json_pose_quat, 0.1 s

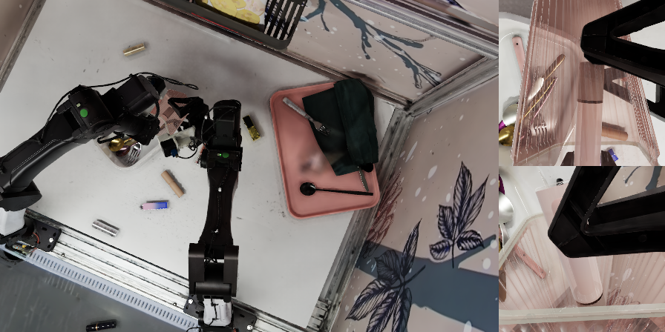R 451 4 156, 14 91 -38, 54 25 80, 67. L 390 35 187, 13 -18 -97, -13 -98 17, 18. Camera 321 -254 1115, 8 4 -100, 39 -92 0
{"right": {"position": [0.451, 0.004, 0.156], "rotation": [0.100, -0.274, -0.784, -0.549], "gripper": 0.067}, "left": {"position": [0.390, 0.035, 0.187], "rotation": [0.088, 0.992, -0.057, 0.069], "gripper": 0.018}}

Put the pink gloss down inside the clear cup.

{"right": {"rotation": [0.101, -0.274, -0.784, -0.548], "gripper": 0.027}, "left": {"position": [0.391, 0.036, 0.188], "rotation": [0.090, 0.992, -0.061, 0.069], "gripper": 0.000}}
